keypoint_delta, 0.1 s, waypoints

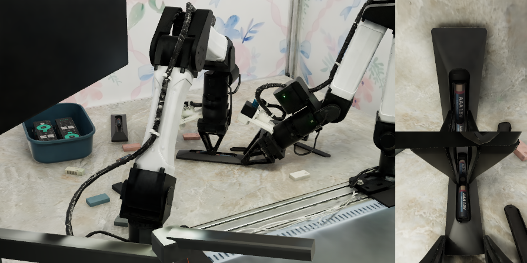R 130 622 1272, -77 62 15, 20 1 98, 43. L 45 610 1289, -3 100 0, 19 0 98, 9. Camera 639, 1 40 92, 100 -1 0

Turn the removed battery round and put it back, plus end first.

R500500499502501514499499493 L496499500490500493493500510
